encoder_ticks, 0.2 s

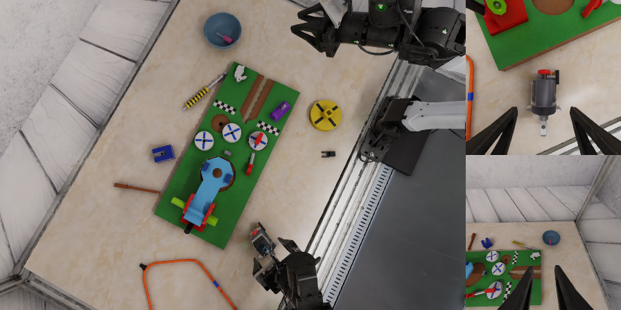R joints 0 62 62 -29 0 1, 352 -307 299, 88 0 -48, -1 -100 -2, 33. L joints -52 50 28 -41 -13 -25, 159 167 77, 45 -20 -87, -41 -91 0, 76. Camera 318 72 845, 6 -12 -99, -89 -46 0
2045,2754,2748,1723,2044,2058,33,1455,2622,2367,1578,1897,1764,76

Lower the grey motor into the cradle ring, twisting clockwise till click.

2045,2754,2748,1723,2044,2058,32,1458,2623,2363,1588,1900,1768,76
